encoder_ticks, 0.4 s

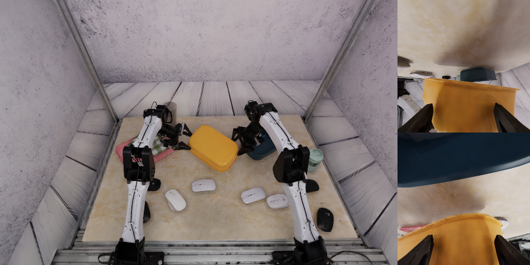R joints 14 146 147 -89 -29 88, 459 -112 104, -8 46 -88, -96 -26 -5, 72. L joints -6 147 140 -77 52 -91, 491 118 109, -3 -79 -62, 99 -10 8, 73. Camera -131 65 885, 66 1 -75, 0 -100 -1
2213,3710,3721,1030,1720,3051,72,1981,3720,3636,1168,2635,1009,73

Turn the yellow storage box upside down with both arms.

2302,3733,3680,1112,1929,3141,72,1909,3721,3584,1209,2454,949,72
